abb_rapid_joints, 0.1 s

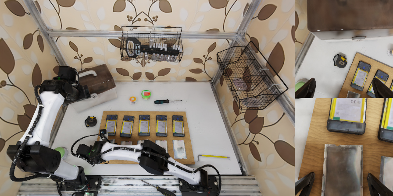R joints 79 145 124 -61 30 71, 174 191 35, 51 5 -86, 11 -99 1, 88. L joints -1 87 96 -69 -10 -23, 360 325 273, 47 16 -87, 40 -92 5, 88. Camera -123 -33 894, 61 0 -79, 0 -100 1
T_ROB_R: MoveAbsJ [79.5,144.6,124.4,-60.9,29.9,70.5], vmax, fine, tool0;
T_ROB_R: g_MoveTo 87.8;
T_ROB_L: MoveAbsJ [-0.5,87.3,95.6,-69.2,-9.7,-22.6], vmax, fine, tool0;
T_ROB_L: g_MoveTo 88.4;

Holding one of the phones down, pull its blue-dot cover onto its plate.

T_ROB_R: MoveAbsJ [79.4,143.5,129.9,-67.1,30.2,69.4], vmax, fine, tool0;
T_ROB_R: g_MoveTo 85.1;
T_ROB_L: MoveAbsJ [-0.7,88.0,95.8,-69.8,-9.6,-22.2], vmax, fine, tool0;
T_ROB_L: g_MoveTo 88.8;
